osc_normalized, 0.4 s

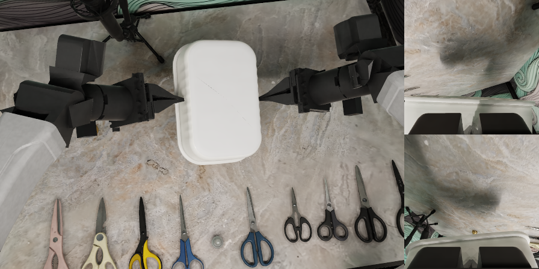R 396 -150 161, 22 60 -77, -97 6 -23, 0. L 397 15 199, 22 -66 -72, 96 0 29, 0. Camera 139 6 735, 33 -5 -94, -14 -99 0

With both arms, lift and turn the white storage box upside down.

[0.019, -0.002, -0.113, -0.074, 0.082, -0.004, 1.00, 0.028, -0.007, -0.184, 0.084, 0.075, 0.010, 1.00]
